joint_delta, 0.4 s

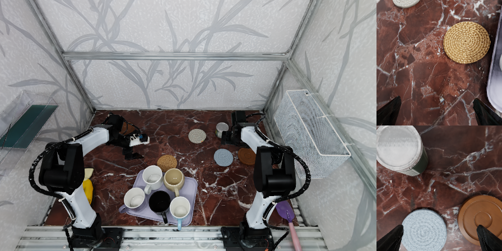R joints 3 104 73 -36 5 12, 419 -304 90, 39 -7 -92, -19 -98 0, 93. L joints -5 107 72 -39 34 79, 383 173 89, 18 -59 -79, -98 -7 -17, 93. Camera -124 -62 877, 64 0 -77, 0 -100 0

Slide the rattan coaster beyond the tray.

R500500500502500500500 L430633712235483685500
